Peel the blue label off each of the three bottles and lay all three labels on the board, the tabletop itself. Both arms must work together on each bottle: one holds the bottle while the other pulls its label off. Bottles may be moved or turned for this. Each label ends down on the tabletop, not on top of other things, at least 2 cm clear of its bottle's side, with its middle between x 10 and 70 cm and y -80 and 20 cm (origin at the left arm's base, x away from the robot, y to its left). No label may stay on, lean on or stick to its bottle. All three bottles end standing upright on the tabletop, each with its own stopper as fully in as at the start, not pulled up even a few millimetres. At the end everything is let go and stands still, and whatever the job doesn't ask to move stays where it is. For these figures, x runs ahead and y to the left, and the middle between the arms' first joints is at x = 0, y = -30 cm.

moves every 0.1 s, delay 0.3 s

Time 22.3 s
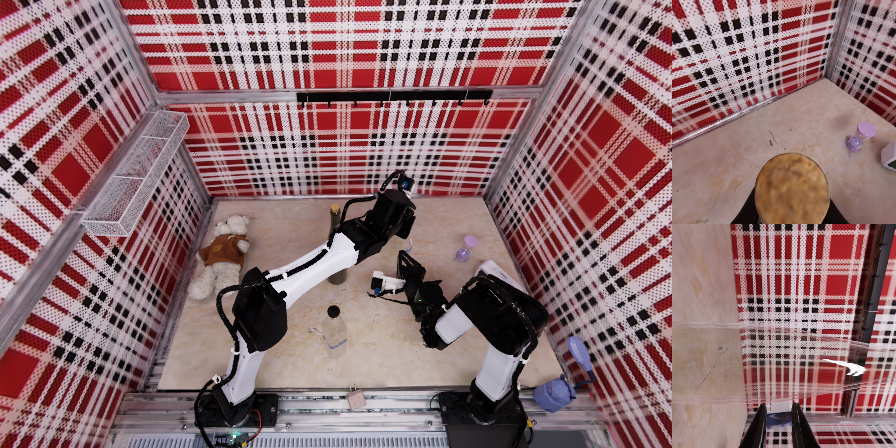C550 R546684378479501598499400501019 L544650393549542577584501446029

R499504485498496500500
R499506485498497500500
R500505484498497500500
R500505484498498500500
R500504484
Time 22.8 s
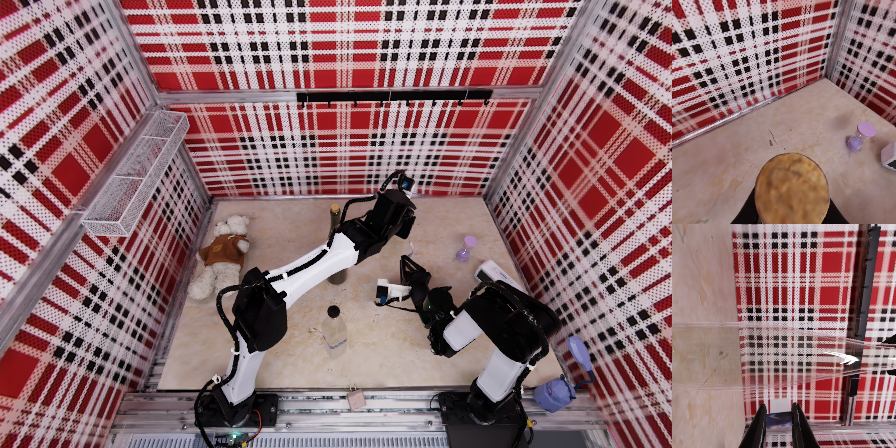C550 R546683374474500596499400500019 L544650393549542577584501446029

R499504484
R498505487498498500500
R498504489
R499503491
R499503492
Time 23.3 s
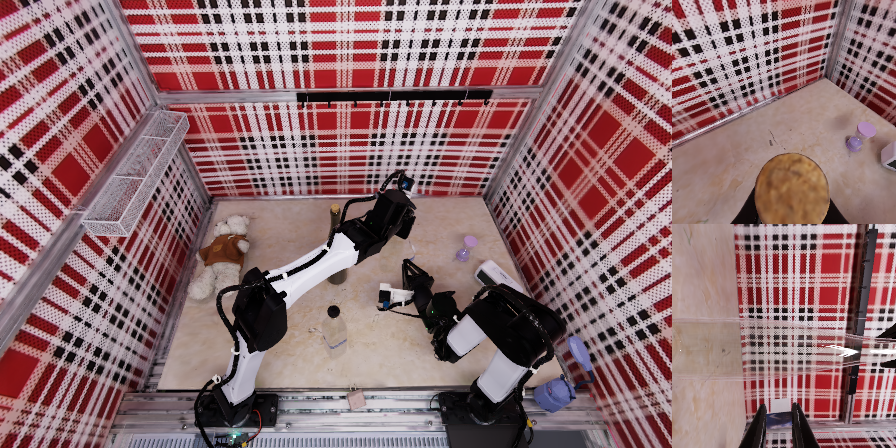C550 R547684370472501596499400501019 L544650393549542577584501446029

R499504492
R499504492
R499503493
R499500496
hold
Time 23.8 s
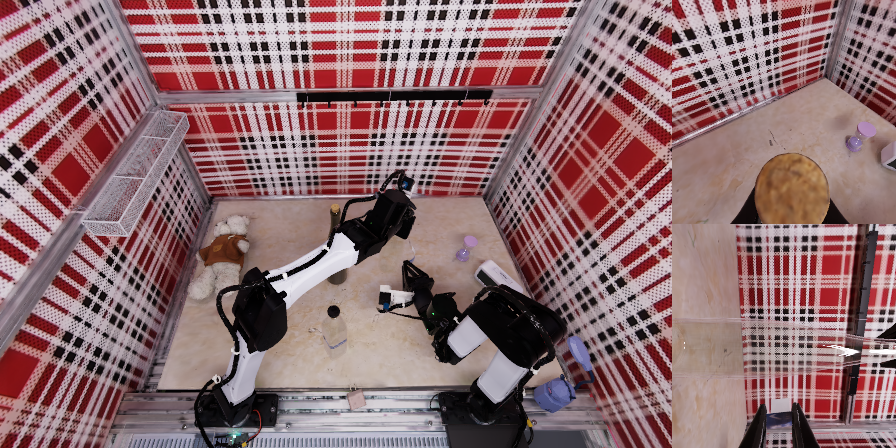C550 R547684369472502596498400501019 L544650393549542577584501446029

hold
hold
hold
hold
hold
